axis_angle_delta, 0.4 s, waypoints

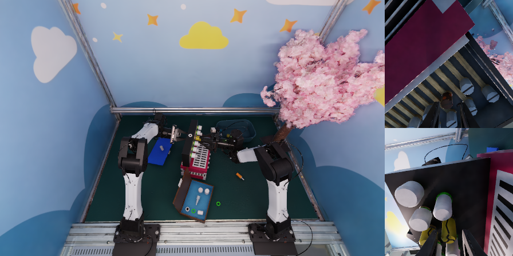R 412 4 163, 20 98 -1, -15 2 -99, 32. L 436 80 165, -8 -99 -14, 75 -15 65, 27. Camera -131 65 903, 65 -1 -76, -1 -100 1

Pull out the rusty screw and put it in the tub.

right position: 0.0 0.0 0.0; gripper: 3.1
left position: -0.8 -1.1 0.0; rotation: 0.21 0.45 -0.87 1.6; gripper: 2.6
